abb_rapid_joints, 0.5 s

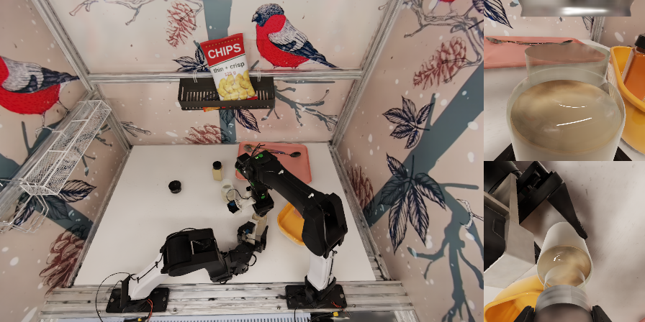R joints 36 105 96 -87 1 -75, 261 -122 149, -9 -6 -99, 94 33 -11, 40. L joints -74 134 49 77 -46 -12, 245 -122 43, 88 -47 -10, -46 -88 9, 63. Camera -124 -55 883, 65 0 -76, -2 -100 -1
T_ROB_R: MoveAbsJ [36.1,105.3,96.4,-86.9,1.0,-75.4], vmax, fine, tool0;
T_ROB_R: g_MoveTo 40.3;
T_ROB_L: MoveAbsJ [-73.8,134.3,49.3,77.0,-45.7,-11.8], vmax, fine, tool0;
T_ROB_L: g_MoveTo 62.6;

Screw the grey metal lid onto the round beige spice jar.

T_ROB_R: MoveAbsJ [36.0,105.3,89.5,-80.4,1.1,-75.6], vmax, fine, tool0;
T_ROB_R: g_MoveTo 33.7;
T_ROB_L: MoveAbsJ [-73.8,134.3,49.3,77.0,-45.6,-11.7], vmax, fine, tool0;
T_ROB_L: g_MoveTo 47.3;
